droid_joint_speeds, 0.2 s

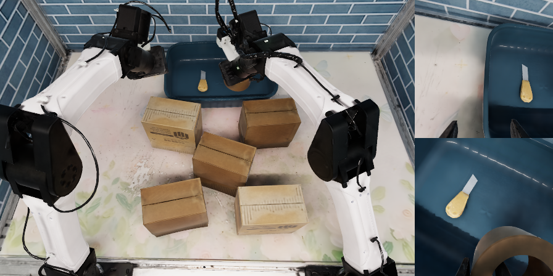R joints 27 140 133 -48 -3 -3, 545 -32 112, 47 30 -83, 50 -86 -3, 23. L joints -14 119 105 -38 -4 -22, 539 183 154, 62 -9 -78, 9 -98 18, 49. Camera -2 10 715, 48 3 -88, 2 -100 -2

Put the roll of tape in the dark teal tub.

[-0.01, -0.03, -0.67, 0.54, -0.01, 0.01, 1.00, 0.00, 0.00, 0.00, 0.00, 0.00, 0.00, 0.45]
